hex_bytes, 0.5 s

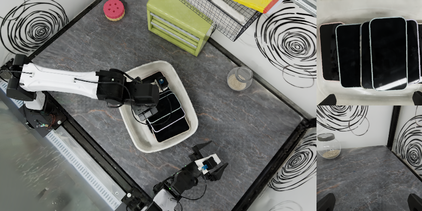R 216 784 11, 84 12 53, 54 -2 -84, 94. L -44 752 207, 32 93 16, 47 -1 -88, 93. Camera 902, 0 97 24, 100 0 0

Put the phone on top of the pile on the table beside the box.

8008008008008008000008159578538037FF801019
